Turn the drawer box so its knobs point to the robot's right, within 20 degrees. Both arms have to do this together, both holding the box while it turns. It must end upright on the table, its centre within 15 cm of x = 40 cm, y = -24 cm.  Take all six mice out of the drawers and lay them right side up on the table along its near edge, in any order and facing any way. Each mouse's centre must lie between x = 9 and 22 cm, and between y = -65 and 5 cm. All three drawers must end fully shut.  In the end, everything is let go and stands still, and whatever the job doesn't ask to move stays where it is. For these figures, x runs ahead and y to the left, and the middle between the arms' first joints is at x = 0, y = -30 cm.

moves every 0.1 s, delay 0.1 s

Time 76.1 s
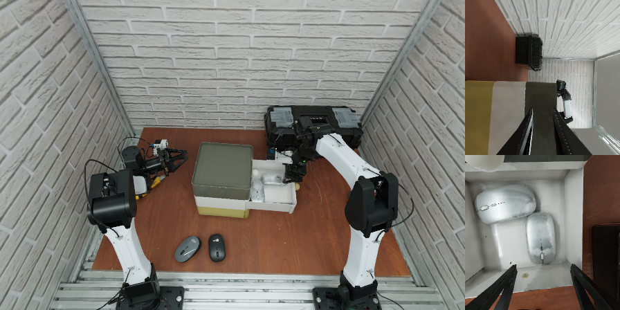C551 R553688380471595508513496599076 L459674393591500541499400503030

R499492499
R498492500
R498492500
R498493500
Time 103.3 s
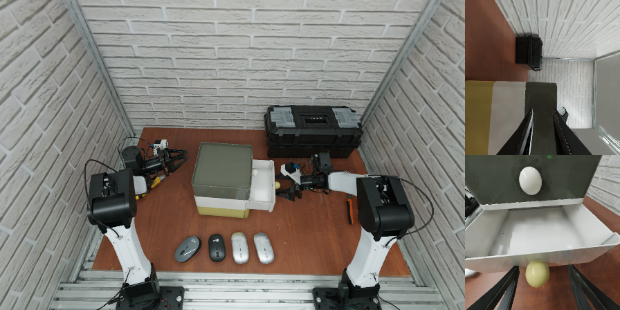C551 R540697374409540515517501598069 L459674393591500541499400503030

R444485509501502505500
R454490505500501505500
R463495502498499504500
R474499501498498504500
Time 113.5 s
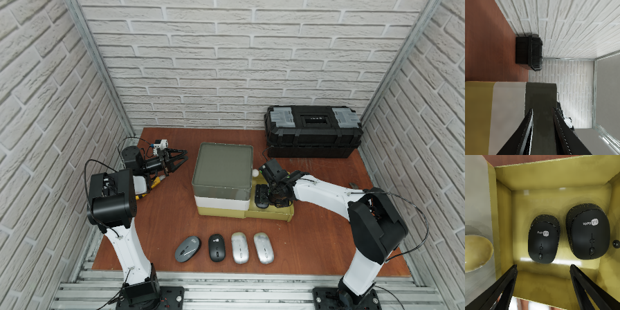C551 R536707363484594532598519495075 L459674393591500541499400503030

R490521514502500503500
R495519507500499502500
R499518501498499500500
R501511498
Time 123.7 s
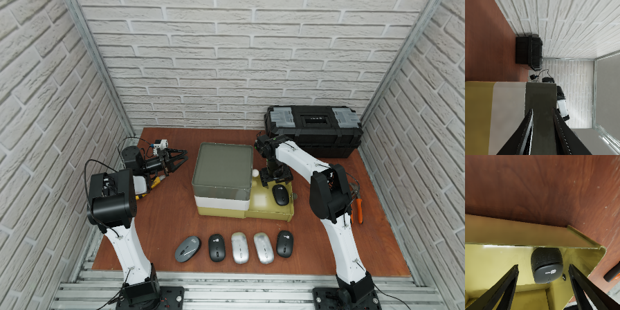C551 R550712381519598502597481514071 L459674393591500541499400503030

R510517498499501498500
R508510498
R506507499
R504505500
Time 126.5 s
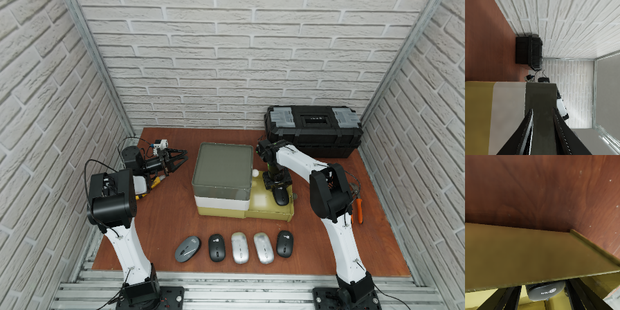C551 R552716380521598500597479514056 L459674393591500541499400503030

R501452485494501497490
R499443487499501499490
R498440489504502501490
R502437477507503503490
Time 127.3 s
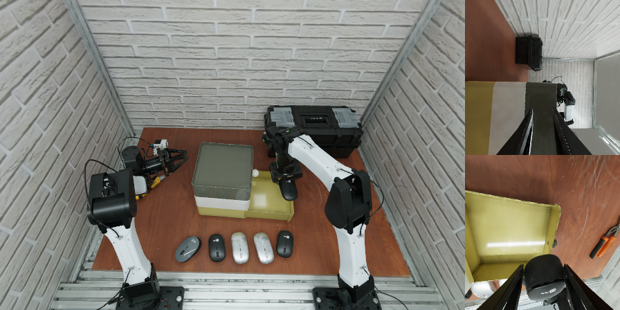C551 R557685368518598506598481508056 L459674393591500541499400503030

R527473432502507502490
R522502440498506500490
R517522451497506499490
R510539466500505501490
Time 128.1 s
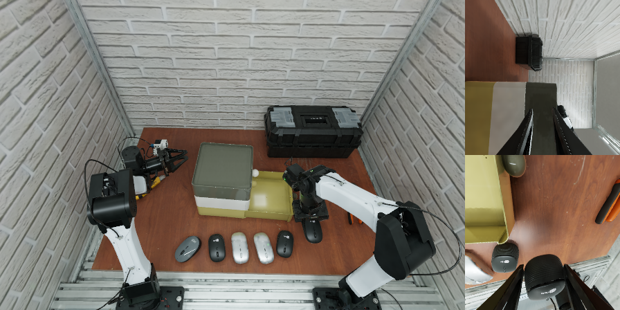C551 R573702334523597497597477500056 L459674393591500541499400503030

R495539495508502506490
R493532501507500506490
R492527503506500505490
R494518500502500503490
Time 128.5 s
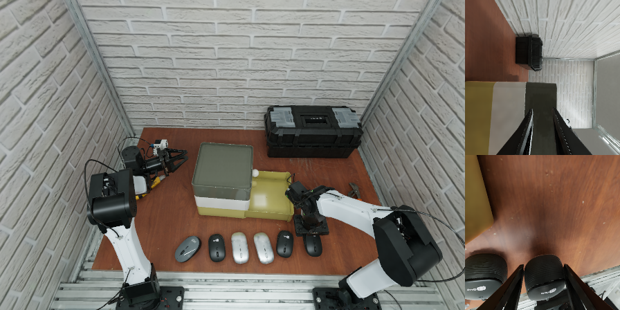C551 R574713330522598499598478498056 L459674393591500541499400503030

R497513494498500501490
R497506494
R497502495
R496500497
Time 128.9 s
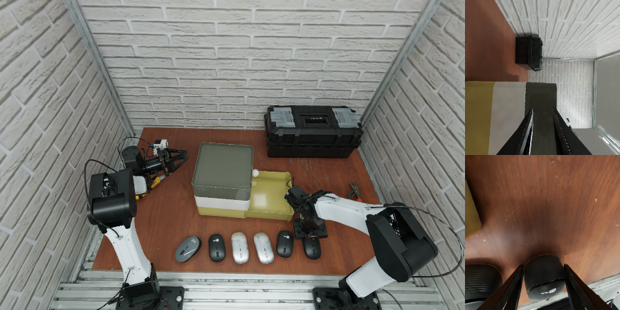C551 R575718330522597499597478498056 L459674393591500541499400503030

R496500497
R496499497
R496499496
R496499497
R497499497
R499499498
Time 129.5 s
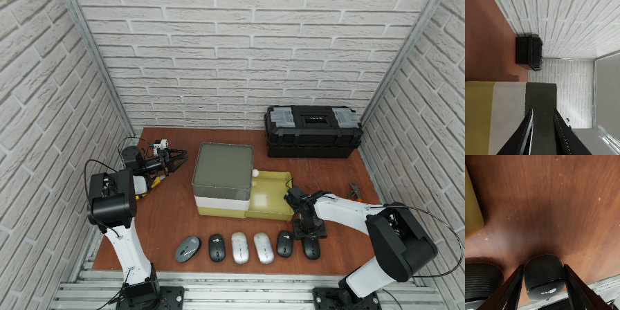C551 R574718329521598498598479499056 L459674393591500541499400503030

hold
hold
hold
hold
R501498499500499500515
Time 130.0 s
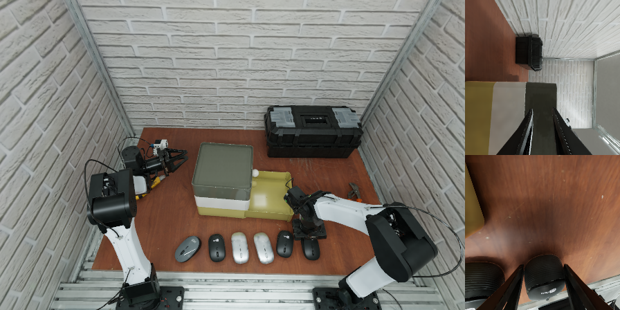C551 R574718329521598498598479499056 L459674393591500541499400503030

R501498499500499500515
R501497498499500499512
R502498497
R503491495497499498500
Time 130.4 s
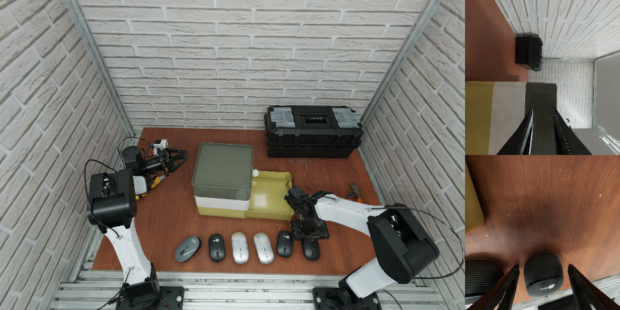C551 R574717328521598497598479499069 L459674393591500541499400503030

R504483494497498498500
R504464498499493499500
R503449504502487500500
R493448530517470507500
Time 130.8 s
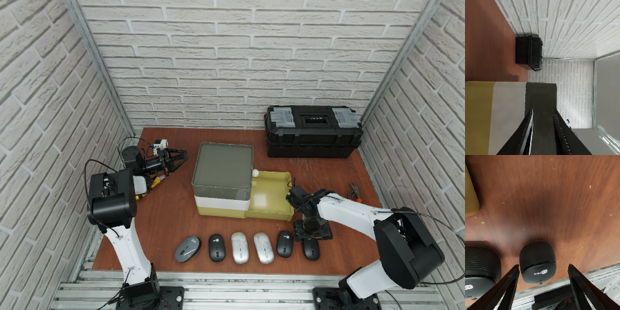C551 R575709327521598497598479502069 L459674393591500541499400503030

R486454551529456513500
R485466558536448516500
R485473560538445517500
R482482557538444519500
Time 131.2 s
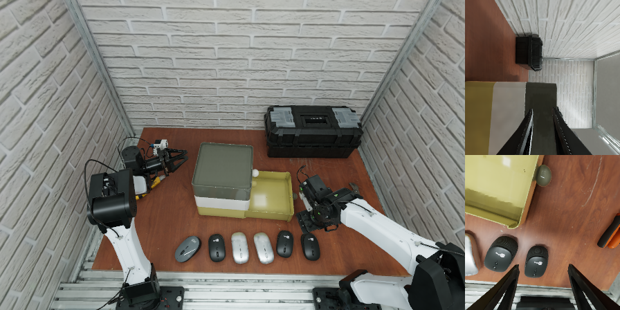C551 R573698338500596529593489536069 L459674393591500541499400503030

R478484557540442522500
R478489555540442525500
R479490552541442527500
R480496544535445532500
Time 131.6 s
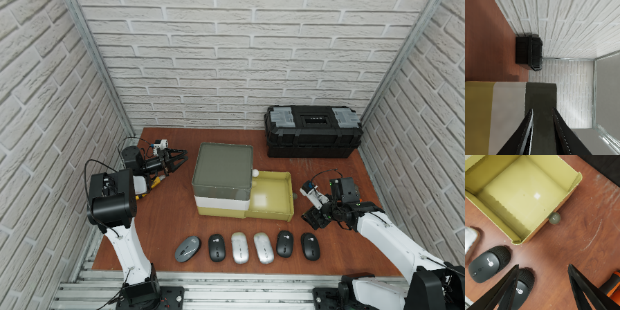C551 R574700350462581544571495570069 L459674393591500541499400503030

R482501533529448536500
R485499529523453539500
R489491531522457542500
R486494531518464537500
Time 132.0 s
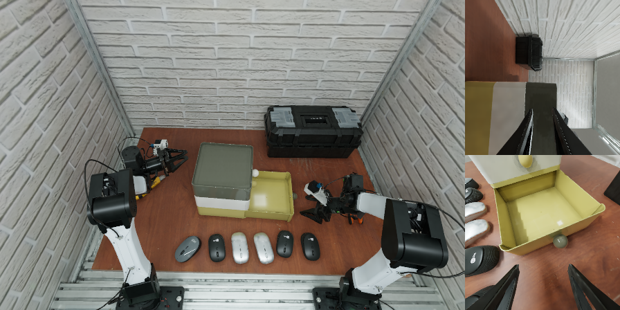C551 R572708361421556527535505594069 L459674393591500541499400503030

R483502524513472532500
R475506521507486519500
R470508523504497509500
R458500522503503504500
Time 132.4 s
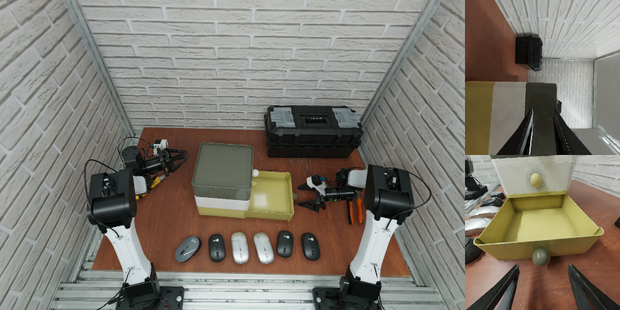C551 R567713369408537512513503599069 L459674393591500541499400503030

R452495526504505502500
R446487526505506503500
R442484527506506503500
R441486524505506503500
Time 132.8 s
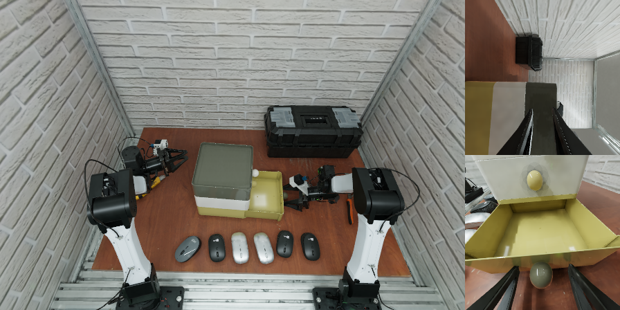C551 R550714371408538512515504599069 L459674393591500541499400503030

R441487522505506503500
R444489519505505503500
R446490517504505503500
R456495513503503502500
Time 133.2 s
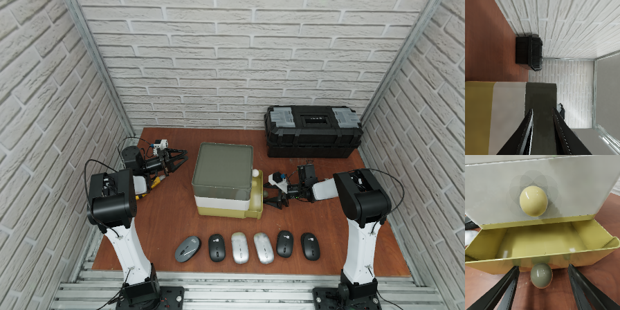C551 R531712373408537513515503599069 L459674393591500541499400503030

R465501510502502502500
R475503509502501502500
R481503508502500502500
R488502505503499502500
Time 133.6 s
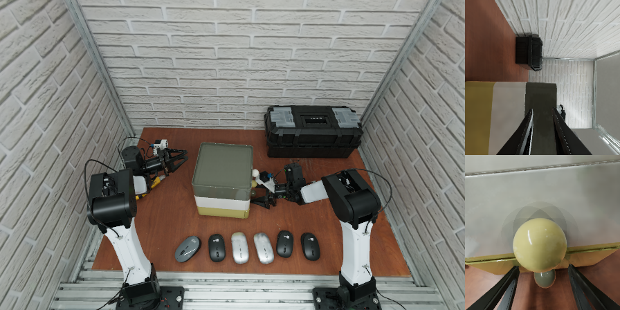C551 R522713373408537513516505599069 L459674393591500541499400503030

R491501504504497502500
R496501501504496502500
R501501498504495502500
R513499495503494502500
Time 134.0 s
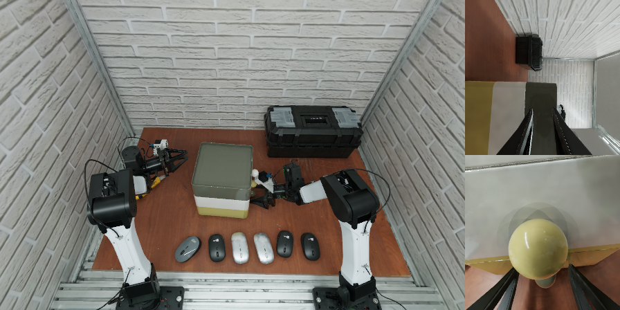C551 R522713373408538512515505599069 L459674393591500541499400503030

R525496493503494503500
R536490492502495503500
R543483492502496504500
R534478499505498503500
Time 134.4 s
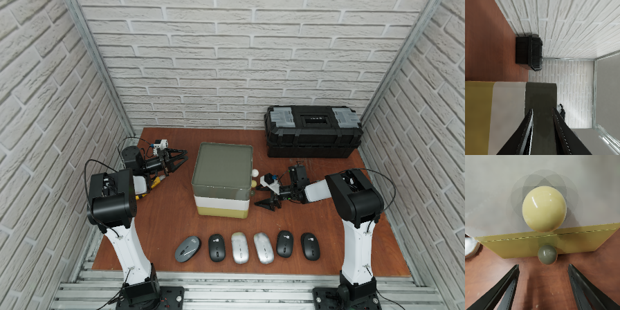C551 R529714371408539509513508599069 L459674393591500541499400503030

R524479505506500503500
R512486504505499503500
R504491502504498503500
R501492502504497503500
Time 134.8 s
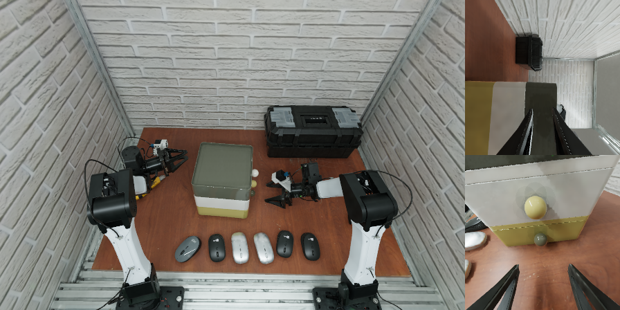C551 R538710372409539512516506599069 L459674393591500541499400503030

R500491503505498503500
R500490504505498503500
R499490504506498504500
R499490504505498503500
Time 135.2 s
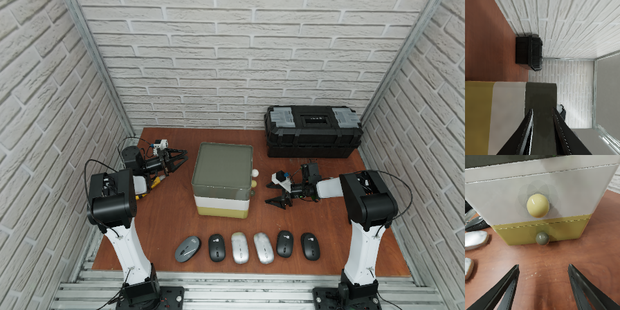C551 R538710371408538511515507599069 L459674393591500541499400503030

R499492504505498503500
R500494504504499502500
R500496503
R501498502
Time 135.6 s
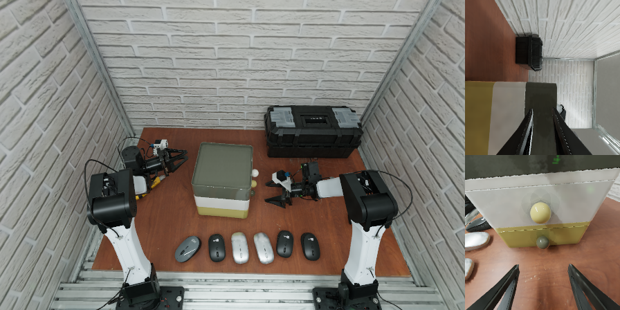C551 R537708372407535511513503599069 L459674393591500541499400503030

hold
hold
hold
hold
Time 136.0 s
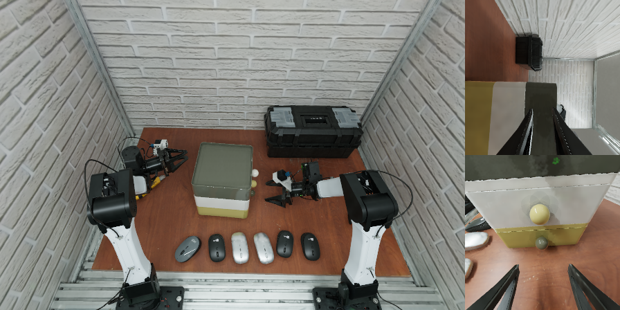C551 R537708372407535511513502599069 L459674393591500541499400503030

hold
hold
hold
hold
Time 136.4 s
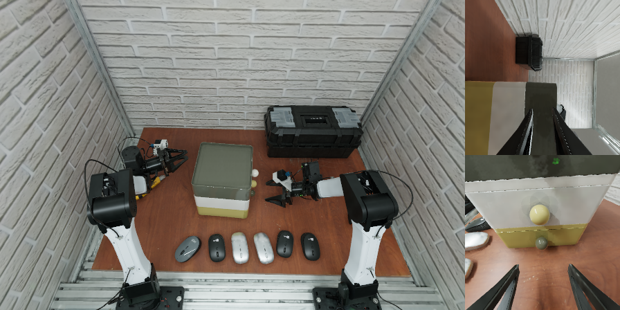C551 R537708372407535511513502599069 L459674393591500541499400503030

hold
hold
hold
hold
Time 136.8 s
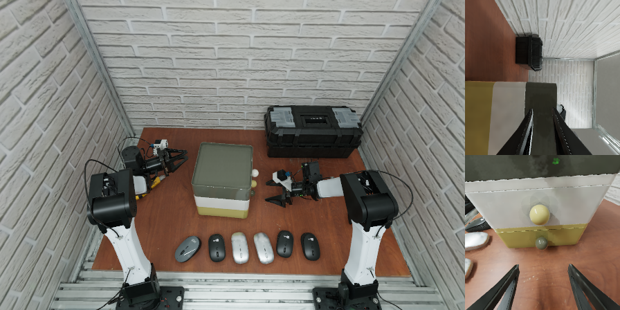C551 R537708372407535511513502599069 L459674393591500541499400503030

hold
hold
hold
hold
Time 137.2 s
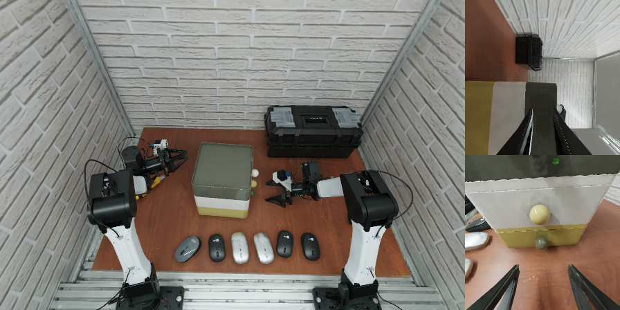C551 R537708372407535511513502599069 L459674393591500541499400503030

done
